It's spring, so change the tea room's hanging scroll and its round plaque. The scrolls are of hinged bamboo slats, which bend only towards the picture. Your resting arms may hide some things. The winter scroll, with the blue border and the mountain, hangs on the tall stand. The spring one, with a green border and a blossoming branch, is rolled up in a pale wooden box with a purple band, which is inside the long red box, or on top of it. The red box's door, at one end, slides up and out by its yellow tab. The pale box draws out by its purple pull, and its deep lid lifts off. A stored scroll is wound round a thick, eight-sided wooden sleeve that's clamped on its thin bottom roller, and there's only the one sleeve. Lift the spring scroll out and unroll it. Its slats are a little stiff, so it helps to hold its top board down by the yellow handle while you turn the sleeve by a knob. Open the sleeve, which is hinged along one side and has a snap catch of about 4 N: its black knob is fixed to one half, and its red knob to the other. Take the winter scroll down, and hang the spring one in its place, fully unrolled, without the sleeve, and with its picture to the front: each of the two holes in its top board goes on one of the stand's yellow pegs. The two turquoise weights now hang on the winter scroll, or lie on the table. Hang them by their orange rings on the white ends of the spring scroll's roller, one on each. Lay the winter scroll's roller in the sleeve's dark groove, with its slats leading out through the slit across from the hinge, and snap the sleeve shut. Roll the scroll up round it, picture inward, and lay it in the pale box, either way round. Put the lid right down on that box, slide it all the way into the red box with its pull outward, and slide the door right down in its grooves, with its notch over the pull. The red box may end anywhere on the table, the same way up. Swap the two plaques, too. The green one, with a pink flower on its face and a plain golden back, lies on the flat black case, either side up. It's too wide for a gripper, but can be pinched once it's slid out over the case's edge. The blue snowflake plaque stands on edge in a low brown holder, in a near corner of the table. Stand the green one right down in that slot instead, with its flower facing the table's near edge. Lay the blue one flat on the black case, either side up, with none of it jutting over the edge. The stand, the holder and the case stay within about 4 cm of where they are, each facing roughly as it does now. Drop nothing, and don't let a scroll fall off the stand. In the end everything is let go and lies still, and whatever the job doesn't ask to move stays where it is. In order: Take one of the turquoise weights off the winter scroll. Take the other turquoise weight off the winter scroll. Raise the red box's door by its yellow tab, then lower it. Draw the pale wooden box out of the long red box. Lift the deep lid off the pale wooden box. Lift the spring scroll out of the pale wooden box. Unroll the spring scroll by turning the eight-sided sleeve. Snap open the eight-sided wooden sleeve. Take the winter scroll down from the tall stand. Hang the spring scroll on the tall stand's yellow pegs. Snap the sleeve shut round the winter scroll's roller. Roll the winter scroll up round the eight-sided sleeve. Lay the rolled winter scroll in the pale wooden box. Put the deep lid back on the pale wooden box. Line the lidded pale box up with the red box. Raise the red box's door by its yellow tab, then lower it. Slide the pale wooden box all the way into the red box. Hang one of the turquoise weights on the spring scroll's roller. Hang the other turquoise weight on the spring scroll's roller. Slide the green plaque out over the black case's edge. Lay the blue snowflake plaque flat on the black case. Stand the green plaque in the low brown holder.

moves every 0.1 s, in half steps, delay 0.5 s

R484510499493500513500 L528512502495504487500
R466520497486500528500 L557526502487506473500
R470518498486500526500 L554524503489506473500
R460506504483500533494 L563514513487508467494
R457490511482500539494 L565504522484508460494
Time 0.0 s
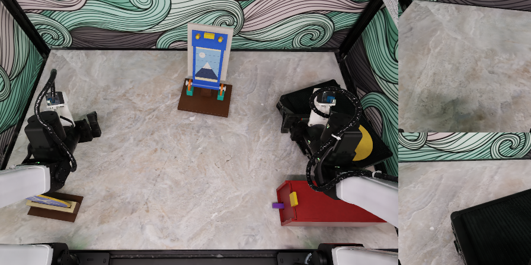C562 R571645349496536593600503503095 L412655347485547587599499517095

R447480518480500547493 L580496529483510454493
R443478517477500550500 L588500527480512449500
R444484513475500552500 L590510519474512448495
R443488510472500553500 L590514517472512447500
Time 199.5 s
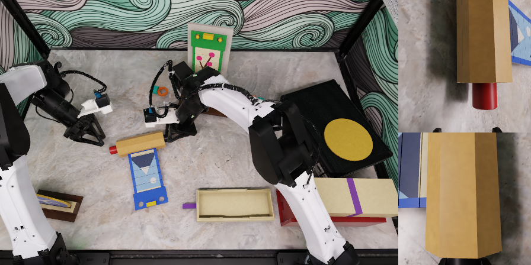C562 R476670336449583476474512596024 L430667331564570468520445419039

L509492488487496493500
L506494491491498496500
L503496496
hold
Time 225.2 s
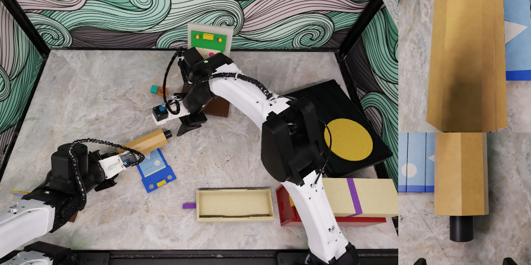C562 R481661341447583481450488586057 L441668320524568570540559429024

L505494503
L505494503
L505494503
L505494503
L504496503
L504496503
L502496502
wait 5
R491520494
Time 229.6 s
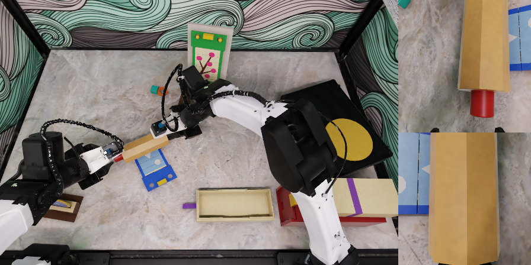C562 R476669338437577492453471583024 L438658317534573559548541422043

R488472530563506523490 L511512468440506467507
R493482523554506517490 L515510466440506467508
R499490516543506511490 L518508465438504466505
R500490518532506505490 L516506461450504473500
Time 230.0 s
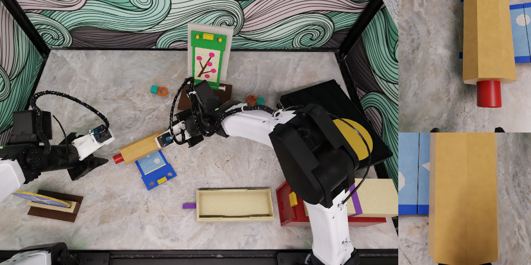C562 R476669337425566509460444573024 L435658318545582536551510414043

R500490518522506501490 L516502461450502473500
R500492518515506497490 L516498461447502472500
R500492518513506497490 L512500472448502473500
R501492516511506496490 L510504471454500476500
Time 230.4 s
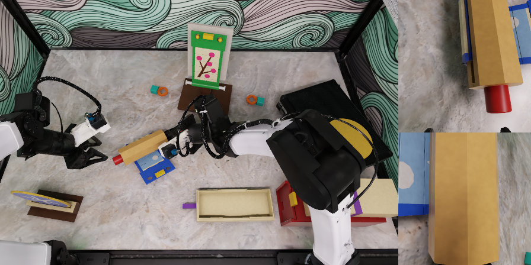C562 R475669337418553522468426560024 L434659321556581517548484414054

R503492517511504496490 L509502467457500479500
R503492515509504498490 L509498469461500482500
R502494511505502497490 L507498475463500482500
R502494509 L508498473465500482500
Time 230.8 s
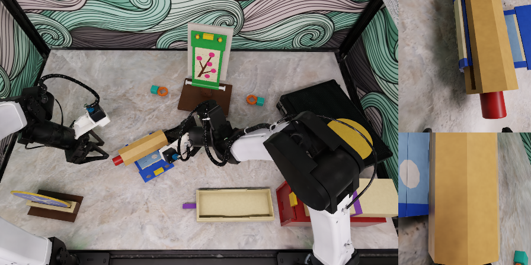C562 R475669337417550525470423556024 L435661323564577503545466418054

R502494509 L509496467468500485500
R502494509 L510494463472500488500
R502494509 L508492461476500489500
R503496507 L508494463477500491500
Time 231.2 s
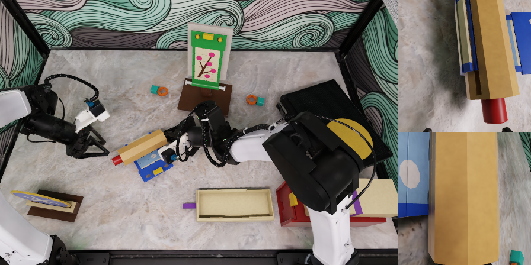C562 R474669338418550527469421553024 L435662324568573496543456421054

R503496505 L507494465477500491500
R502496502 L507494465477500491500
R502496502 L507494469479500492500
R502496502 L505494475485500495500
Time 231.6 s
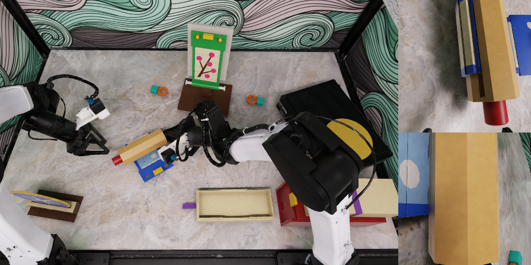C562 R474669338418551527469421552024 L435662325570571492541451423054

R502496502 L504494480489500496500
R502496502 L502494488494500499500
R502496502 L501498494
hold
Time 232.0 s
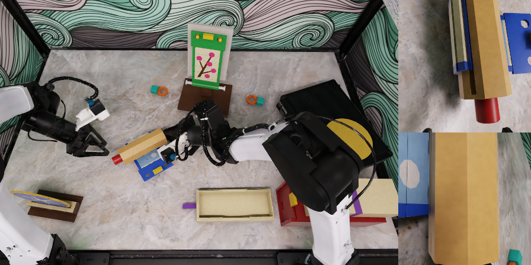C562 R474669339418551528469421553024 L435662323572569489540446426054

R502496500
R502496502
R502496502
L514510493500498500500
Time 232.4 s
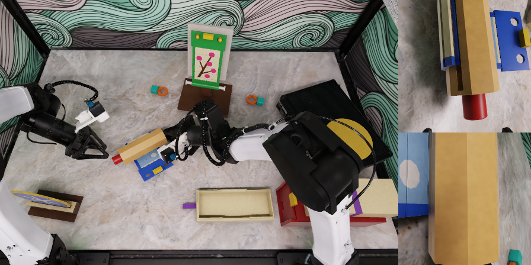C562 R474669339418551527468421553024 L436661320573567486539442429054

L526518485500494500500
L534526483500492500500
L539522490504492503500
L536516505510494502500
R498496498 L530516512512494502500
R498496498 L518510514510496502500
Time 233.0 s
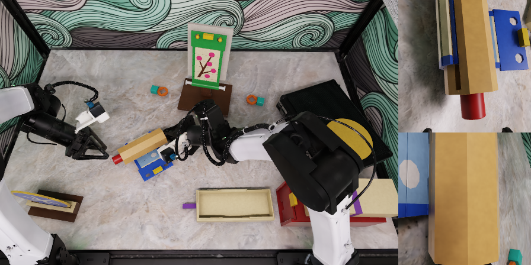C562 R474669339419551528468421553024 L436663319574566485540440430054

R498498498 L512504513510496502500
R496498497 L507496514508498502500
R496498497 L506496509508498502500
R496496497 L507494508506500501460
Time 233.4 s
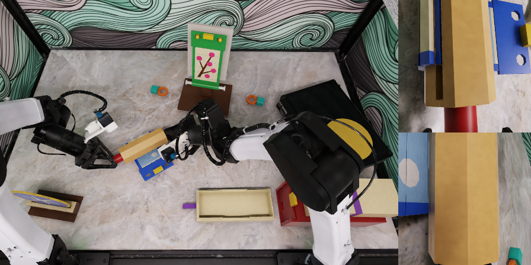C562 R475669339419551528469421553024 L442667315574566486541439432054

R496498497 L507494506506500501460
R498498498 L505494505506500501465
R497498495 L504494503506500501476
R497498495 L503496505504500499476
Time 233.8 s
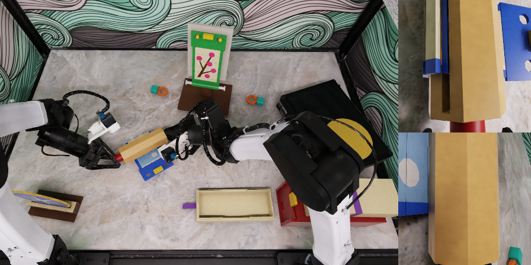C562 R475669339419551528469421553024 L442669316574567487543440432054

R495498495 L501496504504502499476
R495498495500500502520 L501496504
R495498495500500502520 L501496504
R495498495500500502518 L502496502
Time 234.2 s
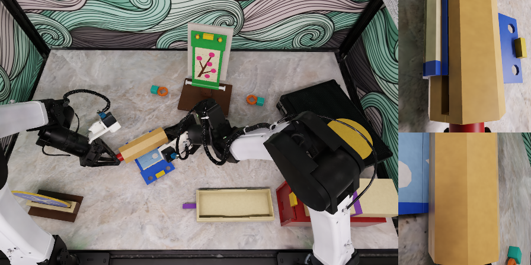C562 R475669339419551529469421553024 L443668317573567488544441432024

R490494488499494504500 L500496502
R488492487499492506500 L500496502
R490494488499492504500 L500496502
R517490475492492500500 L496500509509500504490
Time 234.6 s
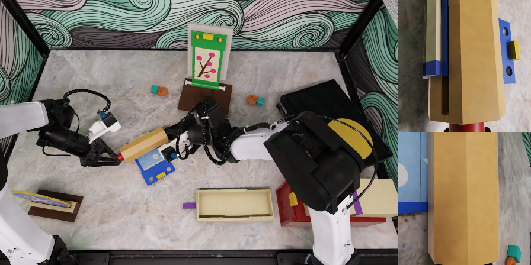C562 R476669341421552531469421553042 L443668317573567489544441432024

R545490460483494494500 L492502519518500510490
R564486450478496489500 L489506524525500516490
R558480467469496483500 L489506524534498522490
R543484482460496477500 L490508520537498526490
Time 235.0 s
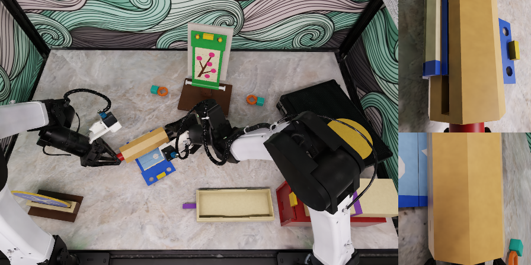C562 R476669341421552531469422554043 L443668317573567489543442431024

R526490495454494474500 L490508516541498529490
R515486499452494474500 L490508520543498529490
R510496490451494471506 L487508524545496530490
R508516479443494468506 L486508528547494530490
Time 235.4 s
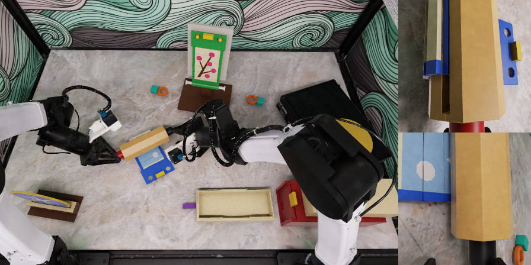C562 R482667336422556527467426559043 L443668319570571494544451425024

R509536467440494465511 L485506532549494531490
R510538463438494465508 L484502536549494531490
R499528475441494467506 L484500539547492528490
R490518488447494472500 L483498541542490525490
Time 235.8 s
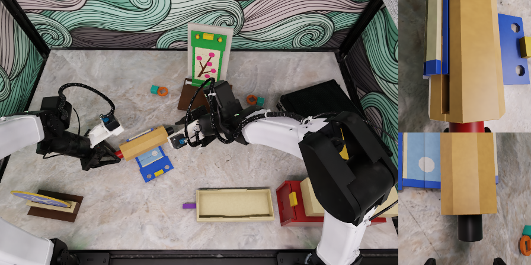C562 R484659340428567516462442572045 L443667318560579511546476415024

R489514492454496476500 L483498543539490520490
R498518481459496479500 L483496543533488517490
R509520469465498482500 L483492541539488518490
R513522466472498488500 L485488542546490522490
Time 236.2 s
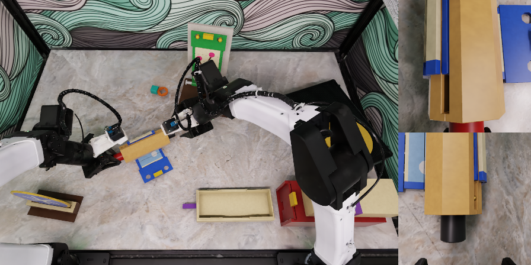C562 R483660341438578499455465582056 L443667317550582526545500411024

R513520466479498492500 L486484540554490526490
R507518475485498495500 L486482540558488526490
R504516480486498497500 L486482538558486524490
R504516482488498498500 L488482538557486522490
